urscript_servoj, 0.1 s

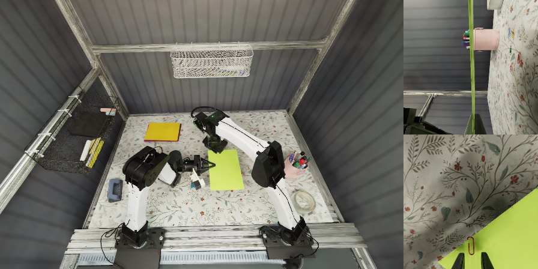R joints 40 131 127 -83 10 79, 361 -32 129, 13 -10 -99, -62 -78 0, 18. L joints -27 124 39 84 62 90, 288 -12 106, 0 -100 -1, -2 1 -100, 0. Camera -79 23 821, 62 2 -79, -1 -100 -3
servoj([0.6943, 2.2946, 2.2130, -1.4573, 0.1698, 1.3822]) # right
rq_move(207) # right
servoj([-0.4726, 2.1572, 0.6829, 1.4622, 1.0904, 1.5649]) # left
rq_move(254) # left

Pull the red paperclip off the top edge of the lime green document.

servoj([0.6898, 2.2934, 2.1725, -1.4148, 0.1645, 1.3628]) # right
rq_move(208) # right
rq_move(255) # left
